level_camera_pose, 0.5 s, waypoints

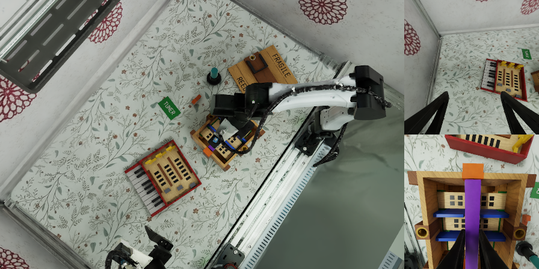R 88 881 181, -20 96 -19, -71 -1 71, 21. L -173 757 -151, -57 64 51, 67 1 75, 89. Camera 985, 0 98 19, 100 0 0
R522720295480596481429499571021 L457689212443564551567501575089

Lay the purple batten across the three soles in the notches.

R522721295482597483430500572011
